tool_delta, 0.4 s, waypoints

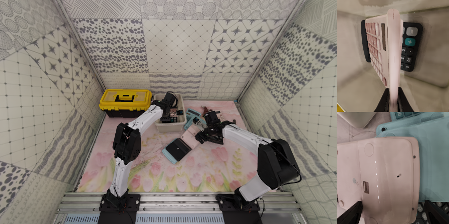R 226 732 408, -18 92 36, 74 -12 66, 91. L -17 679 532, 1 86 51, 3 51 -86, 13. Camera 799, 0 77 63, 100 0 0

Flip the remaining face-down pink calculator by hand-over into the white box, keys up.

R499497505501500500501 L493504506500499499487
